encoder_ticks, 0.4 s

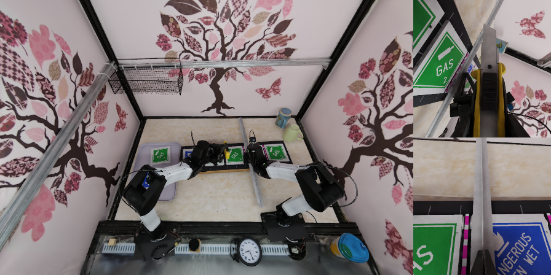R joints 22 83 30 13 21 15, 355 -223 69, 80 -6 -60, -5 -100 2, 2. L joints -44 99 53 26 14 -105, 331 -69 160, 49 -80 -34, 45 -10 89, 40. Camera -148 54 902, 61 -4 -79, -10 -99 -3
2299,2996,2388,2198,2282,2221,2,1550,3175,2652,2339,2211,857,40

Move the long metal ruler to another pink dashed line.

2292,2991,2392,2219,2270,2214,0,1550,3179,2652,2339,2206,857,0
